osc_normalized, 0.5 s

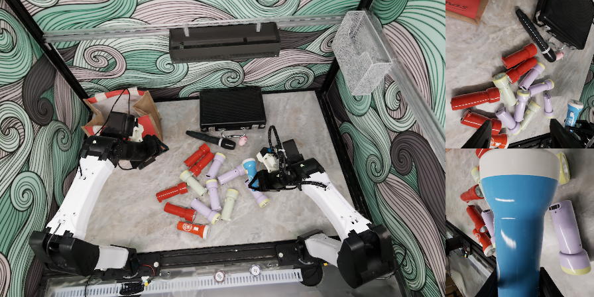R 215 -147 139, 13 61 -78, 15 -79 -60, 38. L 316 172 235, 35 -43 -83, 27 -81 53, 59. Camera -111 -27 979, 50 -2 -87, -7 -100 -2

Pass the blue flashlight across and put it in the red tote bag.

[0.066, 0.440, 0.102, 0.239, 0.085, -0.080, 1.00, -0.123, -0.379, -0.101, -0.423, -0.005, -0.315, -0.29]
